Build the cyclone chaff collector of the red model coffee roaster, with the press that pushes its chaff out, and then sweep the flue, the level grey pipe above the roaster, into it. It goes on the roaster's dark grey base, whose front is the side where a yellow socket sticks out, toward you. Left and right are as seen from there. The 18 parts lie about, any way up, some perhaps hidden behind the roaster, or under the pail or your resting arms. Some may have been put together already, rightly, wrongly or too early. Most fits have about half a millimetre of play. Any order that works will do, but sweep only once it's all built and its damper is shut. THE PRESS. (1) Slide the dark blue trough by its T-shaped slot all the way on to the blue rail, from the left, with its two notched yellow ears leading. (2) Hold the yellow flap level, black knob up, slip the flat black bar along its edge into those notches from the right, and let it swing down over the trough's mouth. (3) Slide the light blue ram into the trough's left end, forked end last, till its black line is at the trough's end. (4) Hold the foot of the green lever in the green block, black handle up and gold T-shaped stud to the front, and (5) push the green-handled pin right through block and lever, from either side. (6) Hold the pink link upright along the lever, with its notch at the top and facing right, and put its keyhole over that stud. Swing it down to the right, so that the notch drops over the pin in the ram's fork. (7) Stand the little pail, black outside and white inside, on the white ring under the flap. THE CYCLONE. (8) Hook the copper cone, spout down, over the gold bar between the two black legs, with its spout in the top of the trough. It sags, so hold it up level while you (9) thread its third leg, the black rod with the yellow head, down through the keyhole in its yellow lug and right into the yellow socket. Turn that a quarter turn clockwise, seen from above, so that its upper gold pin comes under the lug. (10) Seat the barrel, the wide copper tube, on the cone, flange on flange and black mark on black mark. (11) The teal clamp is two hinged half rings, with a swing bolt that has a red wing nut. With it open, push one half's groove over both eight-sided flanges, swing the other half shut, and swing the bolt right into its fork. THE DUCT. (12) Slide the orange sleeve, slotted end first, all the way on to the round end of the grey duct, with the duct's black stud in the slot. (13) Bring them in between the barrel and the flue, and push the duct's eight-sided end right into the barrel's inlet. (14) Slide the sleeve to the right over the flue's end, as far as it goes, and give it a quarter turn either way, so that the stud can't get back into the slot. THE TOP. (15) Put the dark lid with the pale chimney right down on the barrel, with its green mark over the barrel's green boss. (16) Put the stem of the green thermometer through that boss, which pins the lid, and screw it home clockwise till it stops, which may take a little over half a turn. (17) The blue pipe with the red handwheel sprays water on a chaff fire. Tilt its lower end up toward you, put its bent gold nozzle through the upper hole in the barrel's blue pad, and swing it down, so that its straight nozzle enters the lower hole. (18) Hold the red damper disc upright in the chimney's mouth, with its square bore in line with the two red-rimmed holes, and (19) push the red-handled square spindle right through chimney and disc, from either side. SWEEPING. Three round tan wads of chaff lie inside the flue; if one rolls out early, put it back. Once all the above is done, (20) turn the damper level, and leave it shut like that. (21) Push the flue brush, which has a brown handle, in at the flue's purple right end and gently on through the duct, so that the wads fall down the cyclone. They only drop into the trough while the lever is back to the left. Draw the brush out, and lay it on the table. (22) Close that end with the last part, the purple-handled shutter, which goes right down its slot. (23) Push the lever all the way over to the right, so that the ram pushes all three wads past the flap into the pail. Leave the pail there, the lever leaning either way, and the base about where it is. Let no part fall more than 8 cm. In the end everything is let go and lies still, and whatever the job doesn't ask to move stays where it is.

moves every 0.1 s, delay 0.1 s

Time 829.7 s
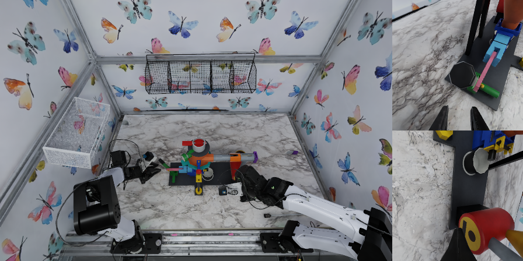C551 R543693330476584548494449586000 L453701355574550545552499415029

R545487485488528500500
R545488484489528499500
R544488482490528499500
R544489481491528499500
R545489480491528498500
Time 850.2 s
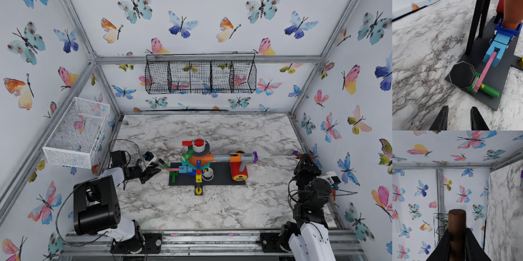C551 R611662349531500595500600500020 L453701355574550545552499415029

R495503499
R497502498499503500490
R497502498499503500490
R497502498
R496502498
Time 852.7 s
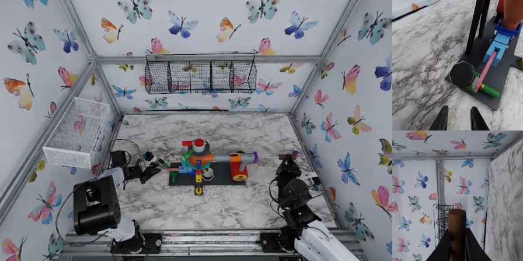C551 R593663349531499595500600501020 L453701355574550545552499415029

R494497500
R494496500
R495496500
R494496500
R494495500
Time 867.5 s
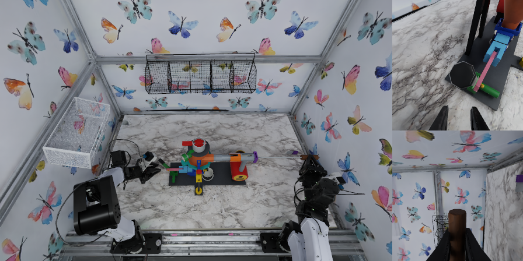C551 R617665350528502596497600499020 L453701355574550545552499415029

R513483501505500493490
R518482500504502493490
R518482500504502493490
R517481500504503492490
R516481500505503492490
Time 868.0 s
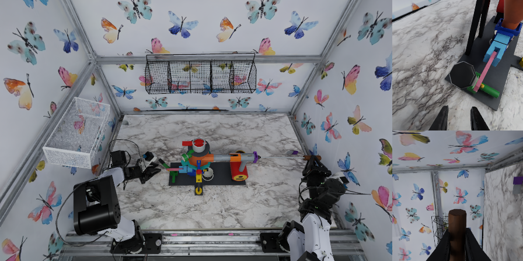C551 R621666350526504596495600497020 L453701355574550545552499415029

R514480501505503492490
R515479500505503491490
R513477501505503491490
R512472501507502493490
R508469502509501493490
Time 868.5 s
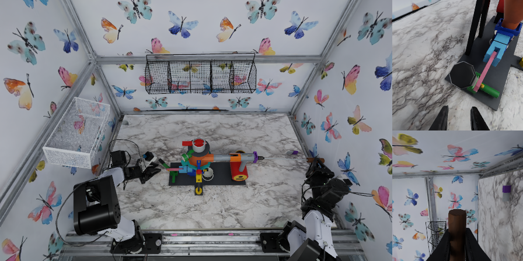C551 R626671349530510595495600491020 L453701355574550545552499415029

R506466503510500493490
R503465503510500493490
R503465503510500494490
R503464503511500494490
R503464503511500494490
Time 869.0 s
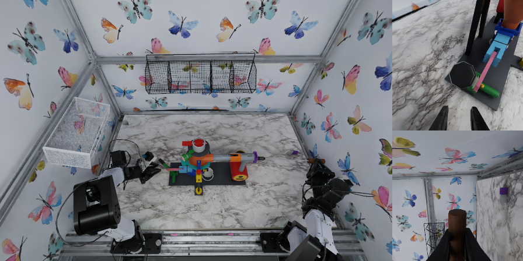C551 R628671349531510595496599491020 L453701355574550545552499415029

R502468502510500494490
R501478501507500496490
R500488500504500498490
R500495500
R500498500
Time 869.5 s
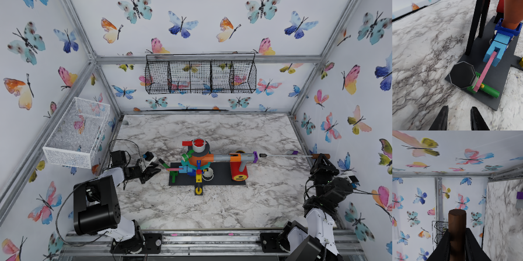C551 R628663350531501595501600499020 L453701355574550545552499415029

hold
hold
hold
R500516499492500504490
R500531499484500507490
R500536499480500507490
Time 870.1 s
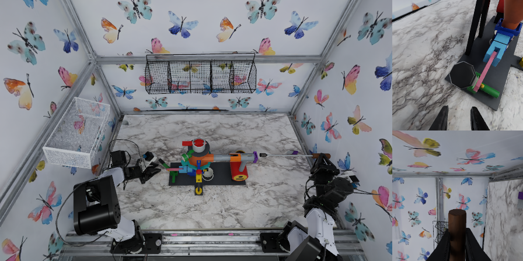C551 R628663350531501595501600498020 L453701355574550545552499415029

R500537499479500505490
R500537497478500504490
R500537497477500503490
R500539495475500503490
R500543494472501503490
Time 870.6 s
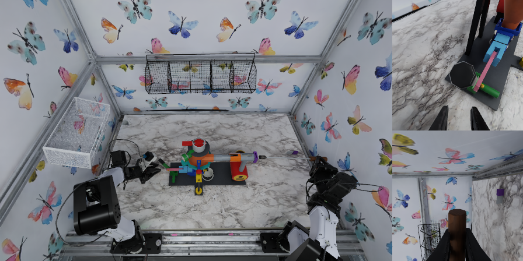C551 R629670350530521593497598479020 L453701355574550545552499415029

R500546492469501502490
R499548492466501502490
R500547491465500501490
R501545491465500500490
R501543489466500499490
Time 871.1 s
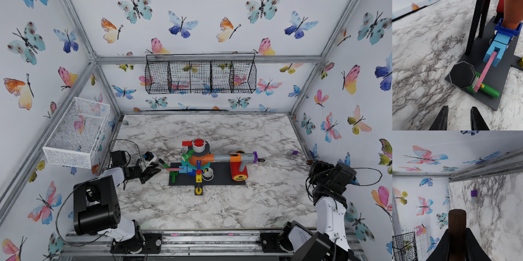C551 R630679350530549582496587450020 L453701355574550545552499415029

R500542488466500498490
R500542487466499499490
R500541487465499499490
R500540486465499499490
R498539485465499499490
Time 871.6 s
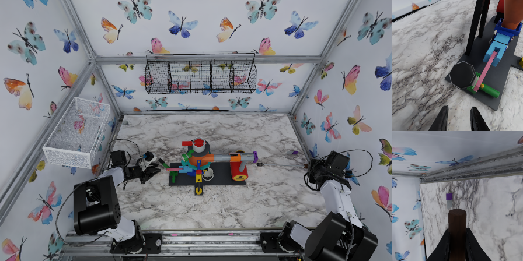C551 R632689351530573562498565424020 L453701355574550545552499415029

R498539482464499499490
R498539481464499500490
R498538479463499500490
R498537478463499500490
R497535479463499500490
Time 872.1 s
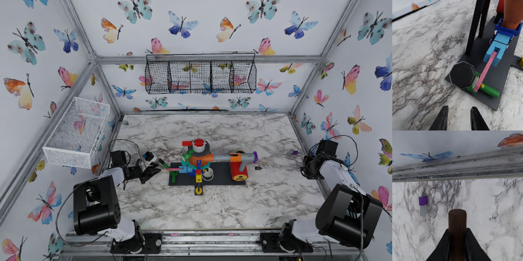C551 R633700352529589534499536407020 L453701355574550545552499415029

R497534480464498500490
R498530484469499500490
R498526486475499500490
R498519485481499499490
R497517484486500499490
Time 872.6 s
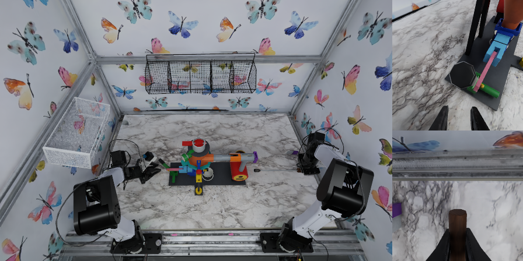C551 R634708356528595510501510401020 L453701355574550545552499415029

R496517485489500499490
R496518486491500500490
R495519487491500500490
R495520485491500500490
R493522482490499501490
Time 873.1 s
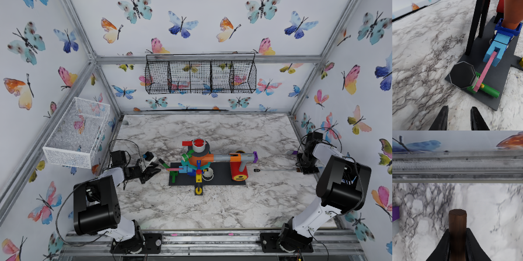C551 R635710357529595509501509400020 L453701355574550545552499415029

R492524479489499501490
R492523477488499502490
R492521478488500502490
R492518479489500501490
R492516479489500501490
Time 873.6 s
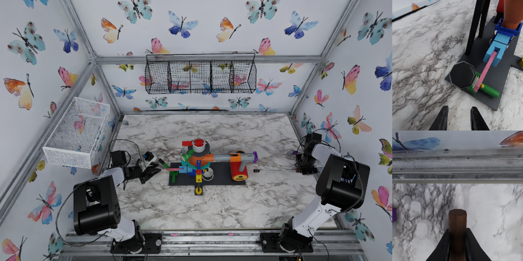C551 R635713357529595509501509400020 L453701355574550545552499415029

R492515478489499501490
R492516478489499501490
R493514479489499501490
R495509485492500501490
R498503491495500500490
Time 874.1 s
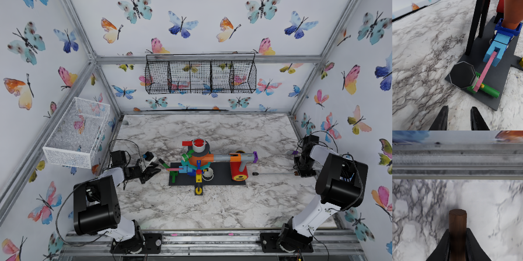C551 R633716354529596503502503400020 L453701355574550545552499415029

R499500495
R499500497
hold
hold
hold
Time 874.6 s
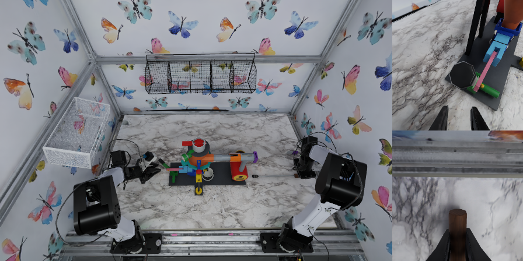C551 R633717352529596500502499400020 L453701355574550545552499415029

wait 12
R501501503
R501503504502500501490
R501505504
R500508502
R500507501
R500506501
R500504503
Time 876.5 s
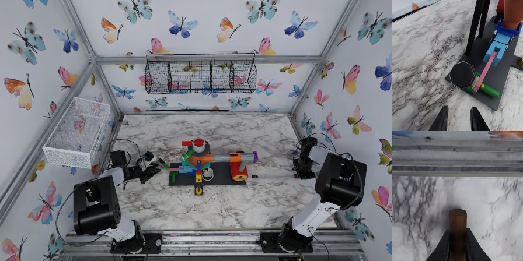C551 R633718352529596500502500400020 L453701355574550545552499415029

R500504503
R500504502
R500504501
R499504500
R499503500
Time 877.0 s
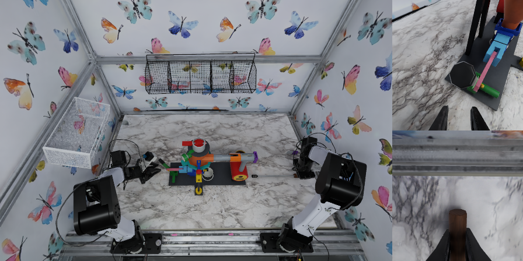C551 R633718352529596501502501400020 L453701355574550545552499415029

hold
hold
hold
R500501500499500500514
R500501500499500500514
R500501500499500500510
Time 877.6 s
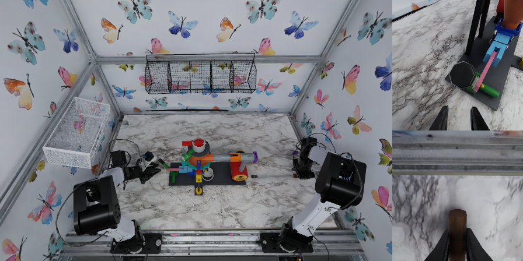C551 R632719352528596501502500400028 L453701355574550545552499415029

R501498501
R501498501
R501498501
R501498501
R501498502
R501498502
R501498502
R502498501
R502498501
R501498501
R501498501
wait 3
R495490492497500501500
R489480485493500502500
R488472486494501502500
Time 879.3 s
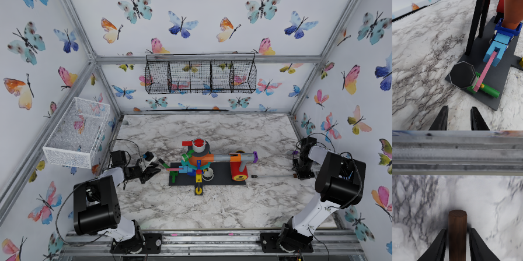C551 R632718352527596499502498400033 L453701355574550545552499415029

R487467490497501501500
R488470498498502501500
R488476502498503502500
R493484516498504502500
R497492525497504502500
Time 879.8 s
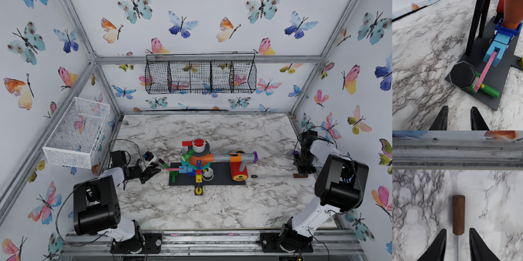C551 R629707354527596499501499400033 L453701355574550545552499415029

R500500531496504503500
R502505531496503503500
R504505530496503503500
R505504531497502502500
R502504523497502502500
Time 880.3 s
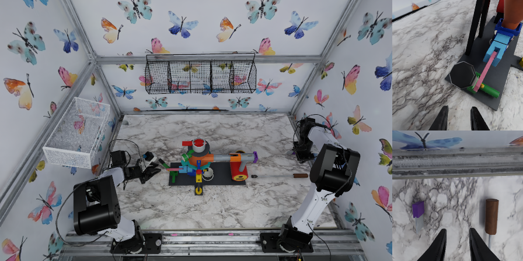C551 R633705371527596499497500400033 L453701355574550545552499415029

R500506518497501503500
R500506514497501503500
R501507514497501503500
R499507512497501503500
R498508508497501503500
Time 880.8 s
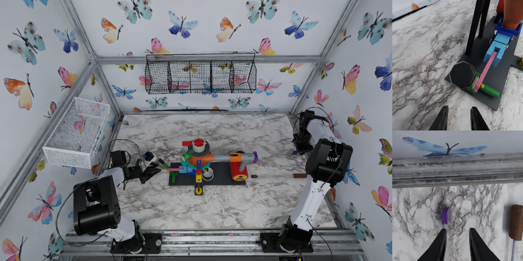C551 R636705382527596501496502400033 L453701355574550545552499415029

R497508505497501503500
R496507503497500503500
R496507503497500503500
R496507502497500503500
R496508502497500503500
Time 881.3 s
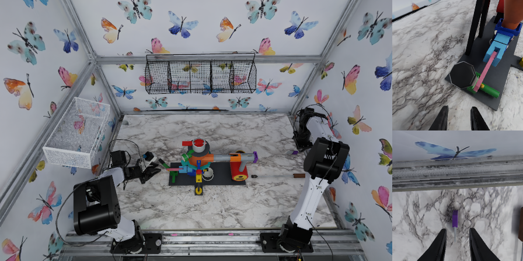C551 R637705386527596501495503400033 L453701355574550545552499415029

R496508503498500502500
R495508501498500502500
R495508499498500502500
R495508499498500502500
R495507498498500502500
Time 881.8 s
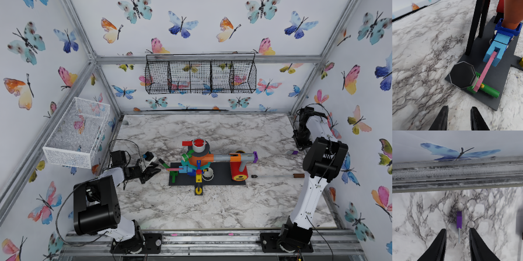C551 R638705388527596502495503400033 L453701355574550545552499415029

R495508498498500502500
R495507498498500502500
R495507498498500502500
R496506498
R497504498
R498502498
hold
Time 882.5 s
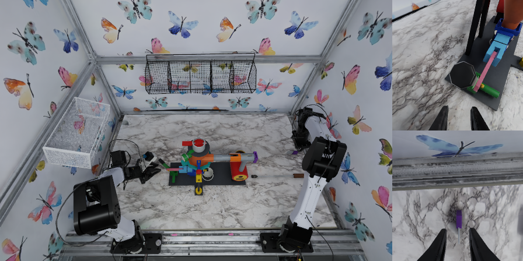C551 R637707388526597500495502400033 L453701355574550545552499415029

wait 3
R501503500500500500493
R502506501500500500493
R503508502
R504511503
R505511504502500499500
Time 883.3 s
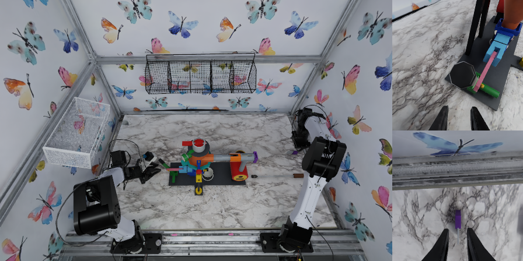C551 R637708387525597499495501400027 L453701355574550545552499415029

R505508505
R505508503
R506506503502500499500
R506507501
R506507502
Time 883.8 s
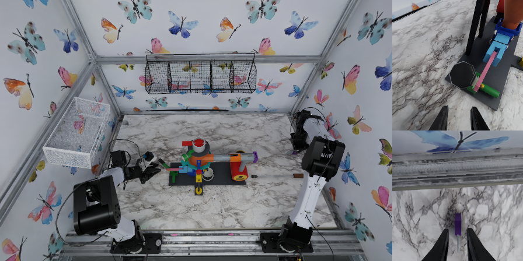C551 R637712387525597499495501400027 L453701355574550545552499415029

R506509501
R507509501501500500500
R507510501
R507511500
R508511498499500500500
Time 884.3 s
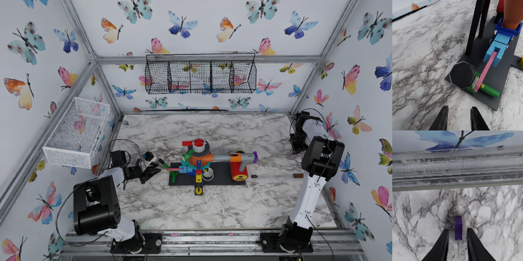C551 R637714387525597499495501400027 L453701355574550545552499415029

R508510499
R508507500
R507503501
R507500502
R507499502
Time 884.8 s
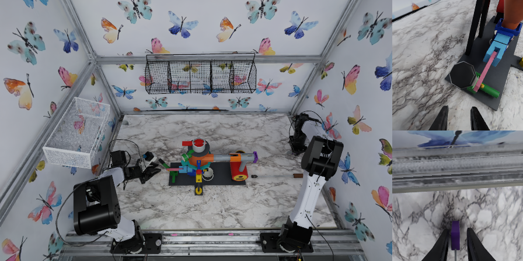C551 R637717387524597497495499400026 L453701355574550545552499415029

R507499502
R507499502
R506499501
R504499501
R502499501
hold
R500500500500500500474
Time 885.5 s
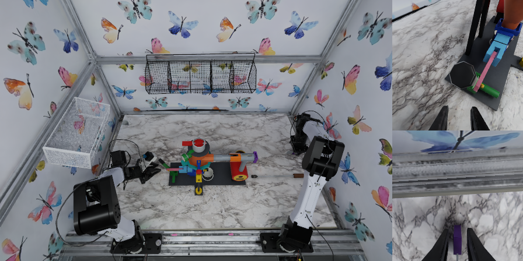C551 R638717387525597499495500400026 L453701355574550545552499415029

R500500499500500500474
R500500499500500500492
R500500499500500500492
R500500499500500500492
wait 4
R493490494498500500492
R487481489495500501492
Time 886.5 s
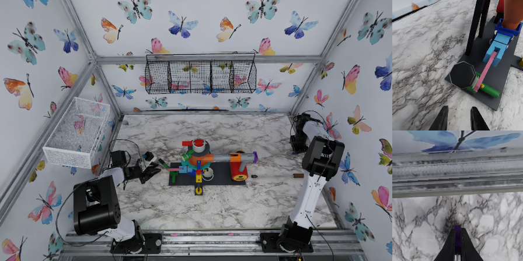C551 R638717387525597499495500400009 L453701355574550545552499415029

R486471497499500499492
R488462507504500496492
R488450516514497491492
R490440520521494485492
R484431510523491482492
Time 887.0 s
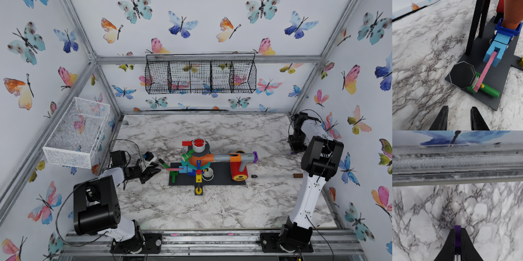C551 R634713386526597499497500400009 L453701355574550545552499415029

R480428505524488479492
R475430499522486479492
R473432496521485479492
R474434496521486479492
R474435495521486479492
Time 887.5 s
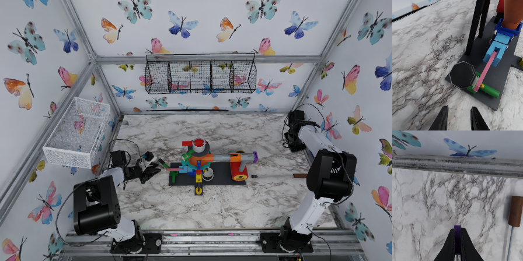C551 R623692380542587525517520403009 L453701355574550545552499415029

R474437494521487480492
R474437494521487480492
R474438493522487480492
R474439493522488481492
R473440492523488481492
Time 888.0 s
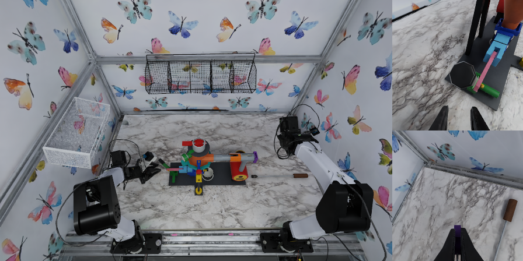C551 R608673373552567554544533417009 L453701355574550545552499415029

R473440492523488482492
R472441491524489483492
R472441490525489484492
R471442489525489485492
R471443487526489485492
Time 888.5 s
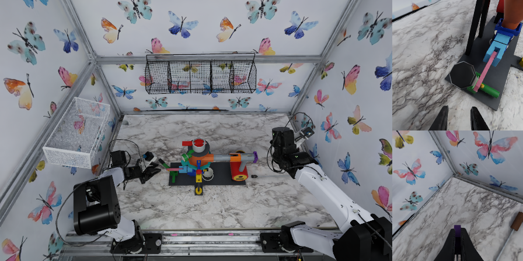C551 R597660367550544575565538434009 L453701355574550545552499415029

R471443486526489487492
R470443485527489488492
R470444483527489489492
R470445481527488489492
R471447479526488489492
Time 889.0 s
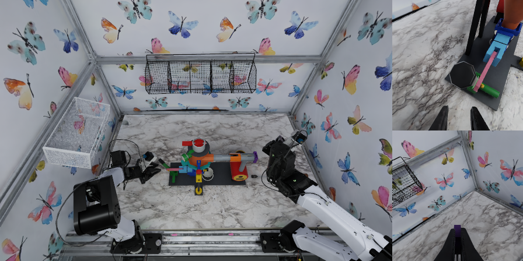C551 R583648361538515591583537459009 L453701355574550545552499415029

R472448478526488490492
R472451476525487489492
R472454475524486487492
R472460476522486486492
R470463477521486484492
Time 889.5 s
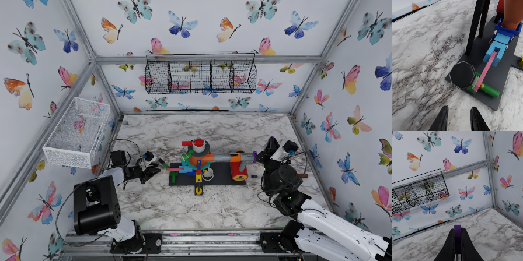C551 R570639353518487598596523485009 L453701355574550545552499415029

R471470481517487484492
R473476483514488484492
R480481488510491488492
R484484491508493492492
R490488494507495497492
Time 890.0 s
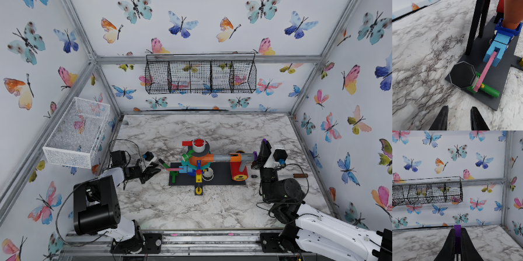C551 R562637348504476597600504497009 L453701355574550545552499415029

R493493495506496500492
R495497495505497501492
R495498496505497502492
R495497496505496503492
R495496496505496504492
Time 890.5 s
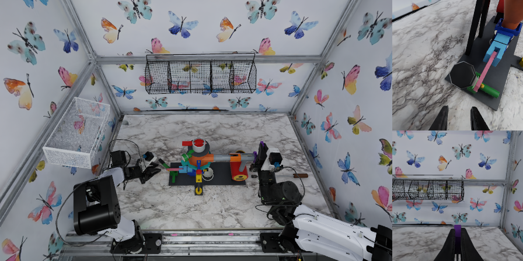C551 R561641348502476597600498498009 L453701355574550545552499415029

R496493496505496504492
R495492496505496504492
R495492496505496504492
R495493497504496504492
R494493497504496503492
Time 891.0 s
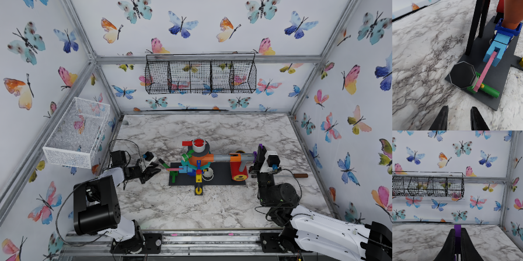C551 R561645348501477597600497498009 L453701355574550545552499415029

R494491497504496504492
R494489497505496504492
R495487497505496504492
R495486497505496504492
R495486497504496504492
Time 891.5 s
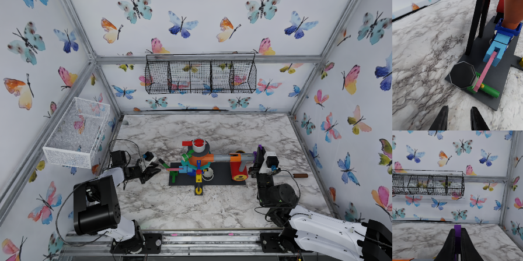C551 R561647348501477597600497498009 L453701355574550545552499415029

R495486497504496504492
R495487497504496504492
R495487497504496504492
R495488498504497503492
R495490498503497502492
R495492499502497502492
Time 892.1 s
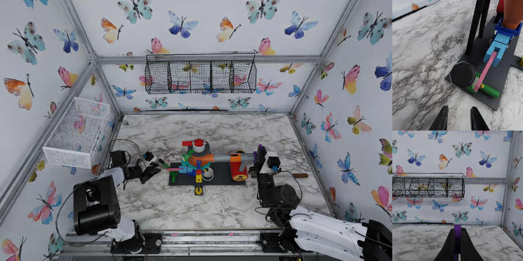C551 R560645347500474597600499500009 L453701355574550545552499415029

R501497501
R504501502
R504503502499503500492
R504503501499503500492
R503503501
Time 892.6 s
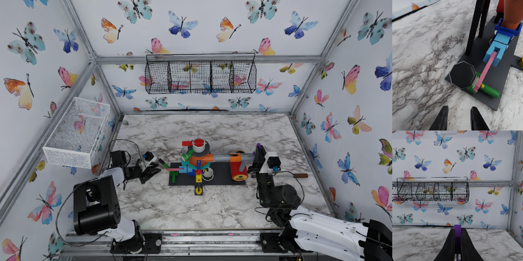C551 R558642347497472596600501504009 L453701355574550545552499415029

R504503501499503499492
R503503501
R502502501
R501502500
hold
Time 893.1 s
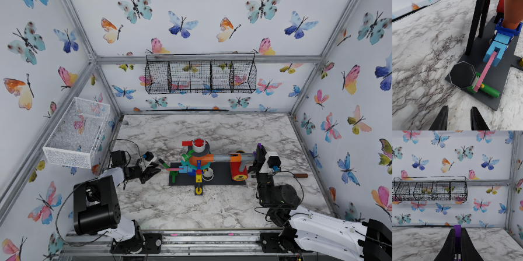C551 R559643347499473596600501502009 L453701355574550545552499415029

hold
hold
hold
R499503500
R499504500499499500492
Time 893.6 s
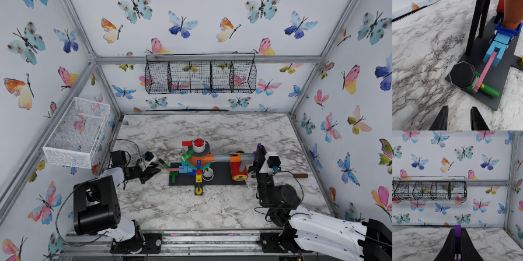C551 R559643347499473596600500501009 L453701355574550545552499415029

R500505501
R500505500
R500506500498499499492
R500507500
R500508500
R500509501497499499492
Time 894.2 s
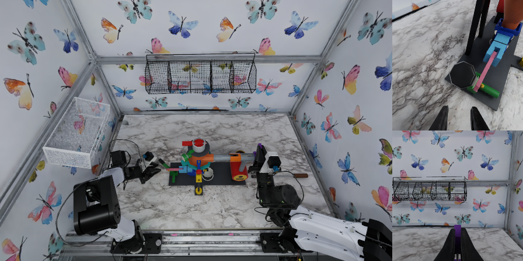C551 R559643347499473596600501501009 L453701355574550545552499415029

R500509501497499499492
R500509501497499499492
R500509500
R500508500
R500508500
